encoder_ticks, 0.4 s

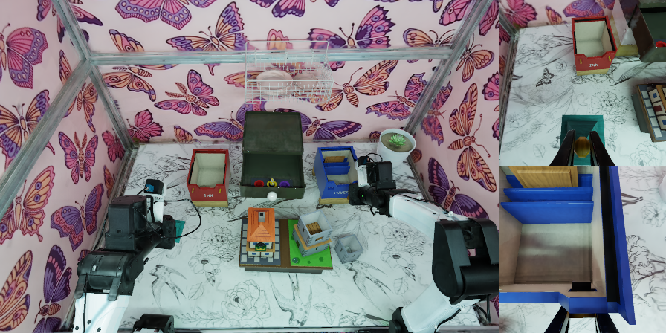R joints 4 95 56 -11 2 1, 427 -278 96, 63 3 -77, 4 -100 0, 24. L joints -4 44 58 -56 2 3, 233 281 274, 74 -9 -66, -13 -99 -1, 13. Camera -123 71 906, 64 0 -77, -1 -100 -1
2093,3134,2683,1927,2066,2058,24,2002,2543,2712,1406,2068,2083,13

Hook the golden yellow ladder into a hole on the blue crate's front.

2091,3138,2684,1921,2068,2061,40,2002,2543,2712,1406,2068,2083,7
